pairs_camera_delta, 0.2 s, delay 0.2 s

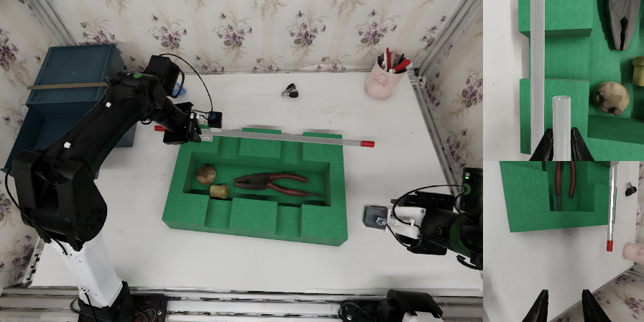R 299 98 551, -15 -6 99, 12 -99 -4, 32. L -118 -66 753, 41 31 86, -8 95 -31, 15. Camera 748, -4 -47 -88

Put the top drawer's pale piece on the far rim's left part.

R: position x=+0 y=+0 z=+0 rotation rx=+0.0 ry=+0.0 rz=+0.0 grip=+1 | L: position x=+6 y=+1 z=+5 rotation rx=-0.6 ry=+0.8 rz=-0.3 grip=-6
